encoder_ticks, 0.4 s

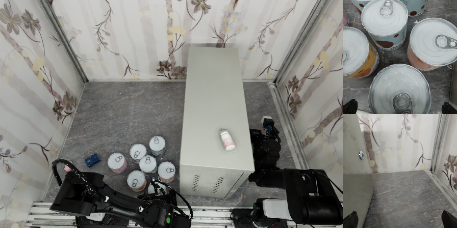R joints -1 79 10 67 7 2, 355 -327 164, 99 -12 -8, -12 -99 -3, 94. L joints -98 91 50 -65 -37 -115, 74 96 77, 63 12 -76, 17 -99 -1, 93. Camera -118 14 926, 56 3 -83, 3 -100 -2
2038,2951,2156,2809,2124,2066,94,928,3086,2620,1305,1628,738,93

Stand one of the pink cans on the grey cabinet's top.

2038,2951,2156,2809,2124,2066,94,917,3134,2585,1372,1580,722,94
